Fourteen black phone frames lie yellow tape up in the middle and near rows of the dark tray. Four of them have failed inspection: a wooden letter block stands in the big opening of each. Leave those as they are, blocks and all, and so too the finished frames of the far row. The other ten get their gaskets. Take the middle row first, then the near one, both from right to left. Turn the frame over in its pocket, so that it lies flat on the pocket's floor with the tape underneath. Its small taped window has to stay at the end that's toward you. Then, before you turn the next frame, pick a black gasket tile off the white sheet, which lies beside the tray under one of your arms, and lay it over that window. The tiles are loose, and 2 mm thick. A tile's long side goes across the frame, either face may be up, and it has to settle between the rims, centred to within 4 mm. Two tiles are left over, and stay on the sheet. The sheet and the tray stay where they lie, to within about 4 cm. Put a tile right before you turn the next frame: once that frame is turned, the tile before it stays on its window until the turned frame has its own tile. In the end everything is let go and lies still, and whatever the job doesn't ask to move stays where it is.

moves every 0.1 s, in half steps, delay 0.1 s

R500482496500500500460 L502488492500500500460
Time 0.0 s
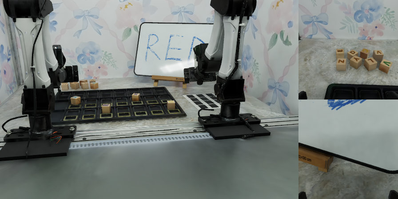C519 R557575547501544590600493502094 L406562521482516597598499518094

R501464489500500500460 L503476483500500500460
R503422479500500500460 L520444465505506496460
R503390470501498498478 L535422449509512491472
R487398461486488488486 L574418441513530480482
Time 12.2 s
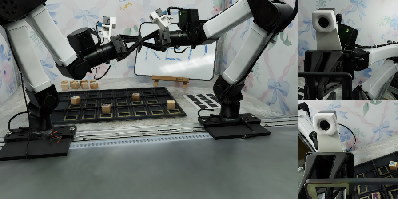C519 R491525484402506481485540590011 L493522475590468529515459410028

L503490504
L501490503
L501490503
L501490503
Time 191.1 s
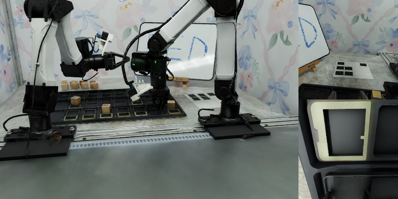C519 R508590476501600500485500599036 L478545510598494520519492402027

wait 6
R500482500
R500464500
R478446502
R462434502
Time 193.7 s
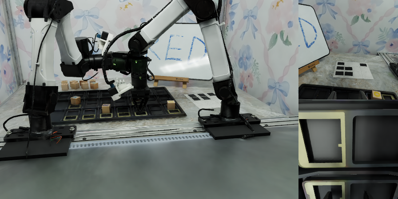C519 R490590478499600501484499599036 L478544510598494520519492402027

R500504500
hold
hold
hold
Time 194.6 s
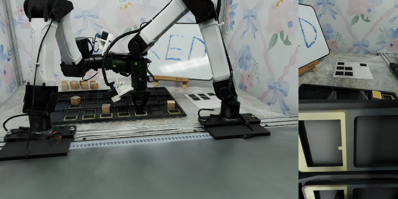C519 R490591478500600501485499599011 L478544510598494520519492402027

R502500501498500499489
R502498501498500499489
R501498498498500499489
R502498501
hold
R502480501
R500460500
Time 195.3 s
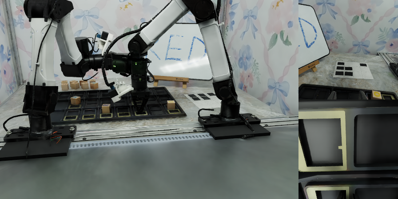C519 R491591478501600501485499599011 L478544510598494520519492402027

R499414502499502506490
R495374504498506515490
R499370506495518538490
R502384505488530558490
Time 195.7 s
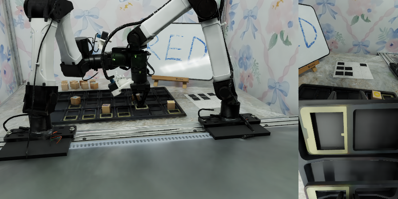C519 R490579478497600501486499599011 L478544510598494520519492402027

R509416505482536570490
R501438503480536576490
R485440503482530586490
R469428506487528593490
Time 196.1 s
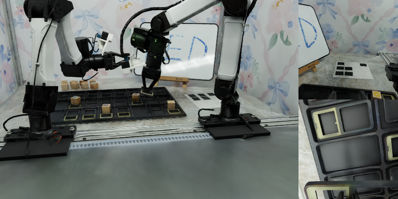C519 R498571479469595497507506600011 L478544510598494520519492402027

R464414512492522601490 L506500494500502500500
R462406515494518604490 L510498490500504500500
R465398517501510606490 L521498479502508501500
R468392516507504607490 L530498471503512499500
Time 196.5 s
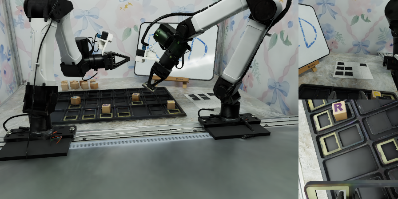C519 R499565481433574500518516597011 L479544509598493519519493402027

R471382516516494607490 L543500460503518499500
R476374514524488605490 L547500457503520499500
R478374511528482594490 L546500459503518499500
R483376506534478583490 L544500463503518499500
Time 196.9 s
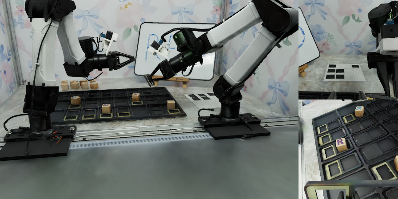C519 R499558484409542505515521597011 L486544503599493510510494401027

R486386501534478567490 L541500472503512499500
R491402495533480553490 L539500483503510499500
R496416491531482543490 L536498493
R500428491530484537490 L533498502
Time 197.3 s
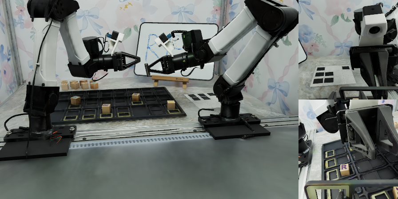C519 R497549486402519502505515599011 L491543498600493502502494400027

R502444492524486527490 L526500510
R502454492520490522490 L522504514
R501460489516492516490 L516508513
R502468492515494515490 L511510513
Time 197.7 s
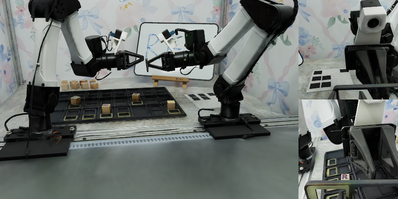C519 R497545486401512499501510599011 L494542498600492502501496400027

R502474492512496511490 L509510512
R502474492512496511490 L509510512
R503478495509498508490 L509510512
R502480497508498507490 L508510511
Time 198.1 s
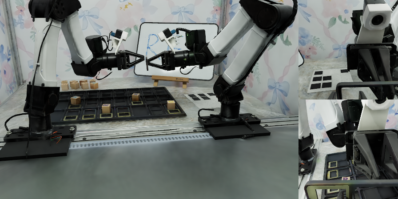C519 R497543485400509498498507600011 L494542498600492502502496400027

R501486498506500506490 L505512507
R500494500 L503508504
hold
hold
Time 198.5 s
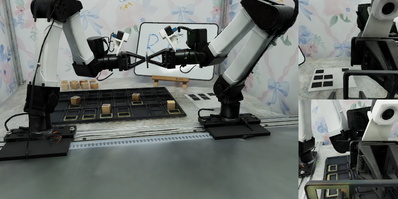C519 R498541485400506498498504600011 L495543499600493503503495400027

hold
R499504502
R499504502
R499504502
R501504503
R501504503
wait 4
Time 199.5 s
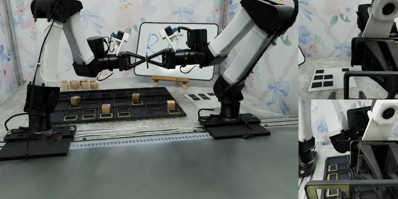C519 R498542485400506498498505600011 L495543499600493503503495400027

L507496499500500500495
L516492500500500500494
L521492500
L520492502
L511496504
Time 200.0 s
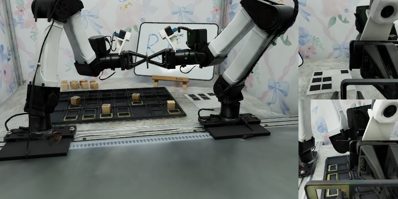C519 R498542485400506498498505600011 L498542499600492502501496400021

L504498505
L500498504
hold
hold
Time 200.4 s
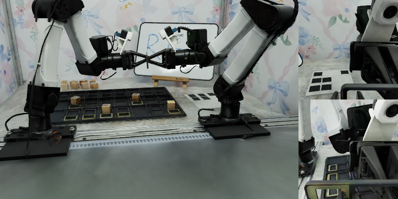C519 R498542485400506498498505600011 L499542499600493502502495400021

hold
L499496502
L500494500
L498494499
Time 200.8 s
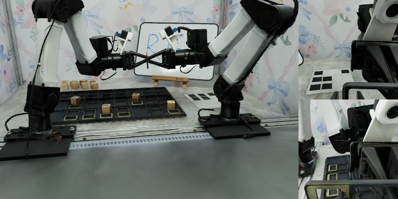C519 R498542485400506498498505600011 L499543499600493503503494400021

L498494499
L498494499
L498494499
L498494499
L498494499
L498496499
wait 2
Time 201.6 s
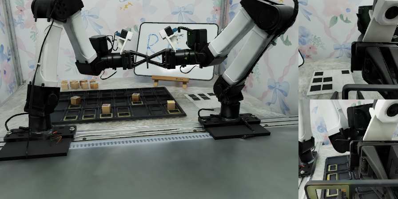C519 R498542485400506498498505600011 L499542499600493503503495400021

hold
L501500498500500500479
L501500498500500500479
L501500498500500500493
hold
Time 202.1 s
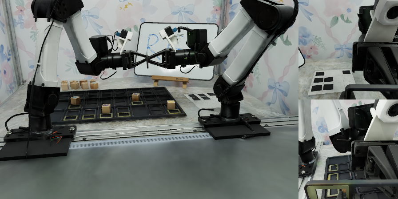C519 R498542485400506497497505600011 L499542500600493504504495400005

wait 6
R499500502501500498521
R500500500501500498521
R500500500501500498518
R500496500
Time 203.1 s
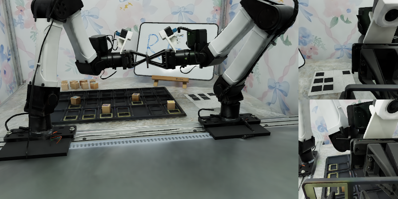C519 R498543485400507498498506600031 L499541499600492504503496400005

R498494499 L500504500
R498492499 L500504500
R516490500 L500504500
R535488499 L500504500
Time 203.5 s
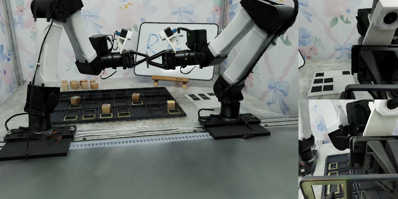C519 R498543485400508498499506600031 L499541499600492504503496400005

R568494506497508498500 L500504500
R590508502487512495500 L500504500
R585536508471526486500 L498512499492494507496
R570562510454536479500 L497522498487486511496
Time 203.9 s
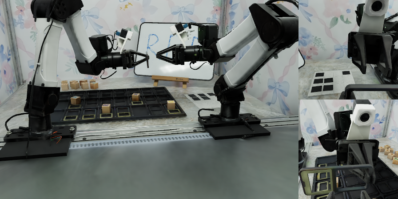C519 R512538491401506515515501599031 L499542499600493504503495400005

R556580515441542474500 L493534496479476521496
R560588529436552471500 L491538500477470528496
R565586543436558467500 L488550505475466541496
R569574545439560466500 L486564508472464551496
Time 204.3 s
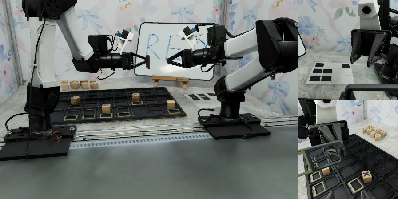C519 R520547495409523534539521590031 L498544497599503514514486402005

R572570547441556462500 L484580507471464564496
R575574546440554460500 L482592504469468572496
R579580547439550454500 L479590504474474579496
R581578543440546452500 L473584503478480584496
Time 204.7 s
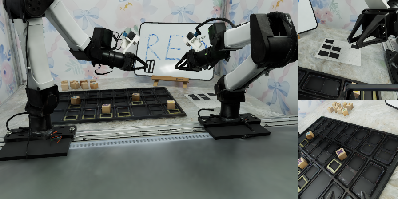C519 R531556503428550547567534566031 L498552496591533525533481408005

R584572542441542449500 L468584496482488590496
R587568542443536445500 L464582491482496593496
R588566540444530444500 L461584487485504597496
R590566539445526442500 L456594485484510599496
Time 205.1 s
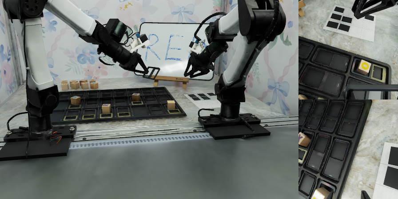C519 R543566512454580538586530540031 L497557497571566526542490410005

R589562534447520443500 L450594479484516599496
R585558532447514443500 L446584477485520597496
R580554524450508447500 L448572478488526592496
R574550519451506448500 L450562479490530588496
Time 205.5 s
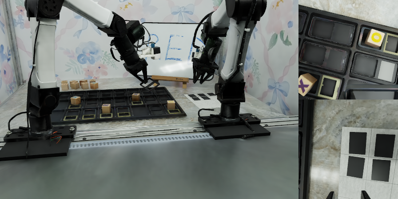C519 R555575521481597518595513527031 L496568495539591516536502407005

R559556505461502460500 L447566480489530581496
R546564496469500469500 L449570481490530575496
R527560485478500481500 L451578484491522557496
R515552485485500489500 L458580488493516542496
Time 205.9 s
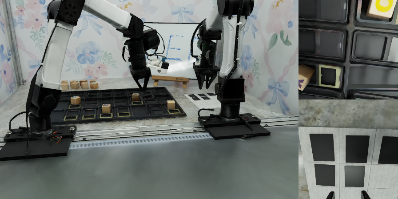C519 R562583524498600503597501525031 L493577493509599510521508402005

R506538490494500494500 L469568494494510527496
R502536488495500497500 L476560498496506519496
R501528487492500498500 L481550496496506511496
R501522487491500500500 L486544497497504510496
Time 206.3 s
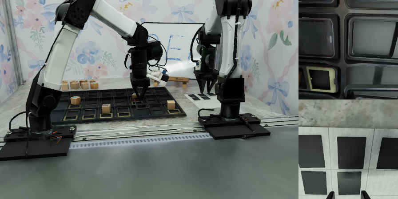C519 R563586524500600504597499525031 L490583493502600509517508402005

R499518486491500500500 L488532498498504508496
R499516486493500501500 L489526499498502508496
R499516486493500501500 L488524498495502509496
R499516486491500500500 L487524495494502510496
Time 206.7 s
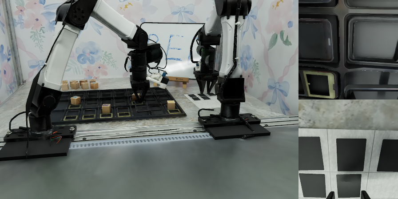C519 R563587524500600504597499525031 L491585493503599510517509402005

R500514484491500500500 L485524494494502510496
R499510486494500499500 L485522494494502510496
R500504488 L487516495495502509496
R499502493 L489508496497502505496
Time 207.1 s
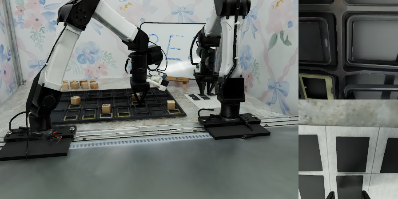C519 R563589523500600501597500525031 L490588493500600508516508402005

L494502499
L496500500
L497500498
hold
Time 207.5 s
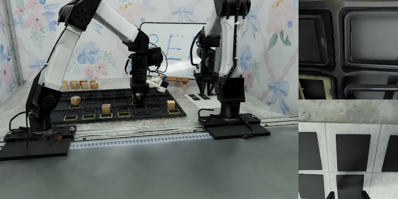C519 R563589522500600500597499525031 L489588492499600508515508401005

hold
hold
hold
R501506503500500500513 L500500500500500500523
R503516504502500501513 L500498500500500500523
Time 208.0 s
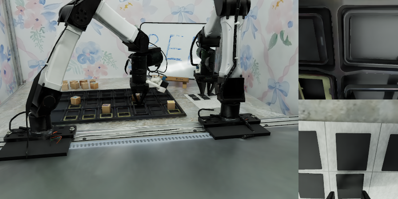C519 R563589522501600500597499525036 L489588492499600508515508401010

R504520505502500501507 L500500500500500500517
R504524505
R504516509
R500510512
